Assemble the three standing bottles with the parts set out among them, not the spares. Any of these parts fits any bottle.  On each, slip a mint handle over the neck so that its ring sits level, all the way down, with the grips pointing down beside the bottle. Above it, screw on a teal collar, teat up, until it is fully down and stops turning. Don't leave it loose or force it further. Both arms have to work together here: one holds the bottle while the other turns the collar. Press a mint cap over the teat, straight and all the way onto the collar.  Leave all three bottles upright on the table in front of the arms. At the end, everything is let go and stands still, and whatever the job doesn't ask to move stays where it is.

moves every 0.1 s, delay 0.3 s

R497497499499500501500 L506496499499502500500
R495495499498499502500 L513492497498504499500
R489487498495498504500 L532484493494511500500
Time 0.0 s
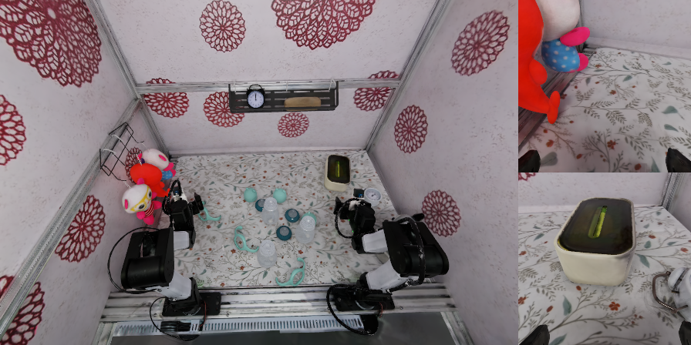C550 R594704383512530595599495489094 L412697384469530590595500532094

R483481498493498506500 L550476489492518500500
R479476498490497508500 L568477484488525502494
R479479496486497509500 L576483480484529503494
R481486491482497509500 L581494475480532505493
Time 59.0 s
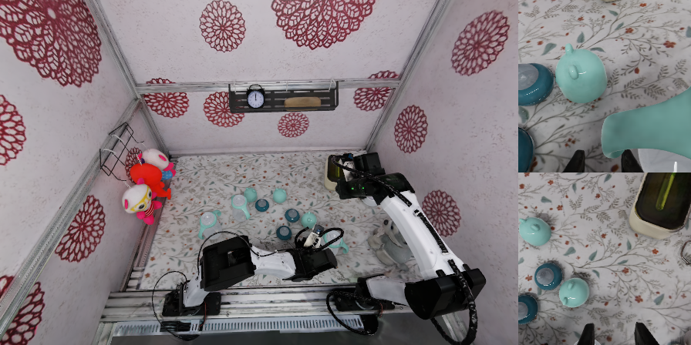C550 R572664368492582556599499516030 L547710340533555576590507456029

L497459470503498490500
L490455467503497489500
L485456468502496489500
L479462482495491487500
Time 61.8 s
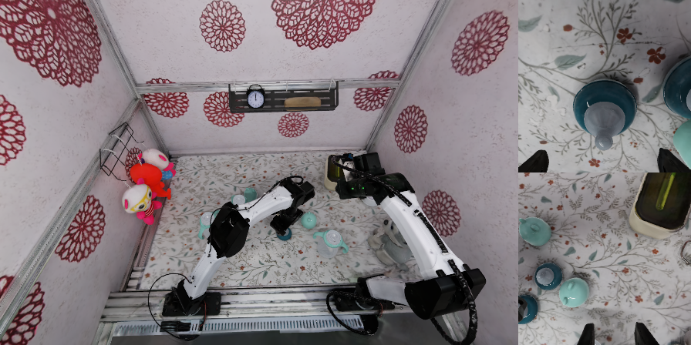C550 R572664368492582556599499516030 L521709351499600499569501572082

L501495501
L501495501
L501497501
hold
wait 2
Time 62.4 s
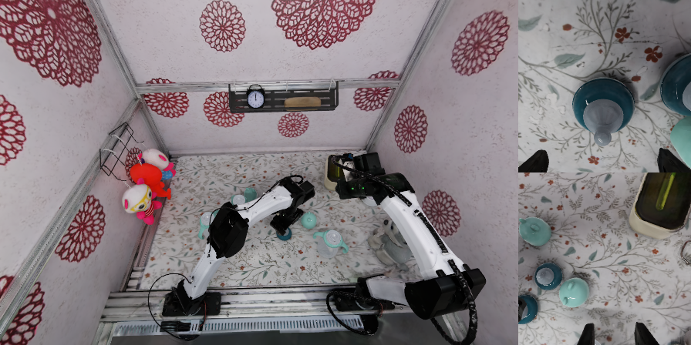C550 R572664368492582556599499516030 L521708351500600500569500572082

hold
L504508503502501499500
L508515505503501497500
L507530505503500497500
L503543503
L500545501501500500500
L500542501501500500500
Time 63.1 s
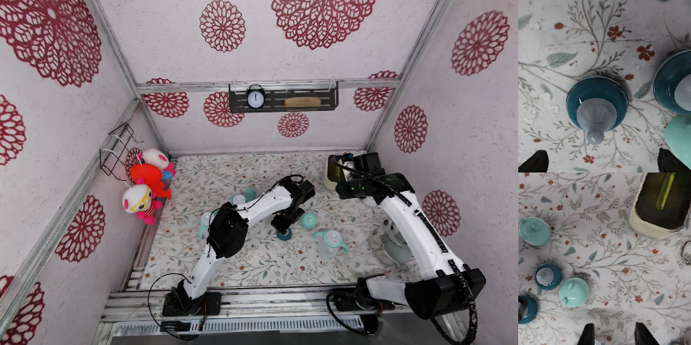C550 R572664368492582556599499516030 L522712352502600501569498572082

L500533501500500501500
L497529499
L496523499499500503500
L494523497498500504500
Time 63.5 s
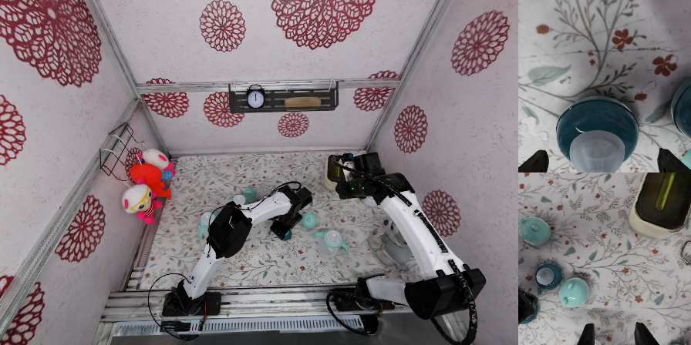C550 R572664368492582556599499516030 L522720352503600502569496572082

L494520497498500504500
L494520497498500504500
L494520497498500504474
L494520497498500504474
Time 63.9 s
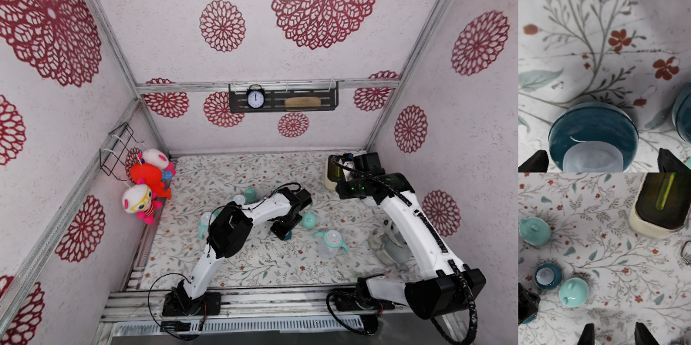C550 R572664368492582556599499516030 L522720352504600503569495572082

L494518497498500504486
L495517497498500504495
L495512497498500504495
L495508497498500504495
